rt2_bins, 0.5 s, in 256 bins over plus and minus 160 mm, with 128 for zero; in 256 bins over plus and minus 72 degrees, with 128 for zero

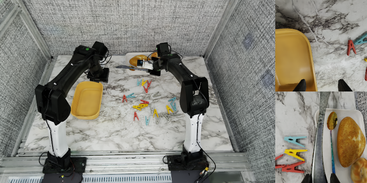R 513 -128 130, 44 43 -79, 89 -11 44, 22. L 394 133 172, 17 -9 -98, -13 -99 7, 45. Camera -158 -32 886, 56 -3 -83, -2 -100 2

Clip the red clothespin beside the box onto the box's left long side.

0 185 51 110 126 108 144 255 120 103 104 148 132 53 127
